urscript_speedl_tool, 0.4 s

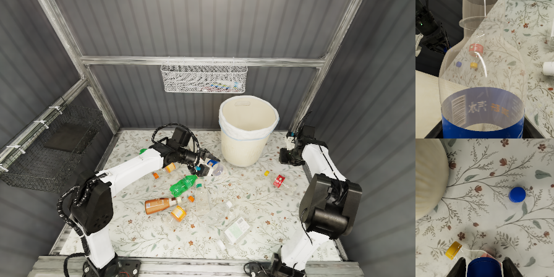R 363 680 483, 0 90 43, 99 5 -11, 29. L 21 604 395, 88 47 -7, -41 67 -62, 57. Camera 809, -1 74 68, 100 1 0

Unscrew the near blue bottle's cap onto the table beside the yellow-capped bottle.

speedl(in_tool([0.011, 0.019, 0.182, -0.13, -0.11, 0.04]), a=5) # right
rq_move(255) # right
speedl(in_tool([0.001, -0.001, -0.001, 0.00, 0.00, 0.00]), a=5) # left
rq_move(212) # left
